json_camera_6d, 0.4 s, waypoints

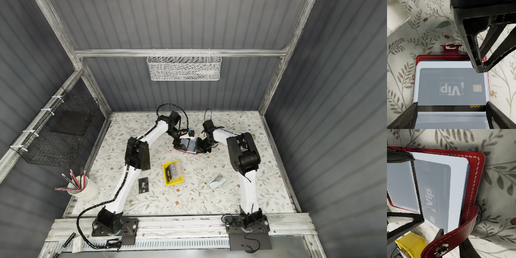R 17 135 1003, -54 50 68, 83 44 34, 16. L -40 96 1034, 61 59 52, -22 76 -61, 84. Camera 886, -1 -63 -78
{"right": {"position": [0.017, 0.135, 1.003], "rotation": [0.130, -0.749, 0.650, 0.830, 0.441, 0.341], "gripper": 0.016}, "left": {"position": [-0.040, 0.096, 1.034], "rotation": [0.760, -0.262, -0.594, -0.216, 0.761, -0.612], "gripper": 0.084}}

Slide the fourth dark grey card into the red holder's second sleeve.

{"right": {"position": [0.017, 0.138, 1.008], "rotation": [0.121, -0.761, 0.637, 0.841, 0.419, 0.341], "gripper": 0.016}, "left": {"position": [-0.039, 0.094, 1.033], "rotation": [0.759, -0.257, -0.598, -0.216, 0.768, -0.604], "gripper": 0.096}}
